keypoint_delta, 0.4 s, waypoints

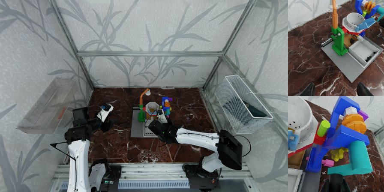R 153 732 408, 23 43 87, 89 -46 0, 15. L -184 615 347, 55 54 63, 75 1 -66, 54. Camera 894, 0 77 64, 100 0 0

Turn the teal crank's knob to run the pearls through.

R535488499523495497495508497 L500500500503500497497500503
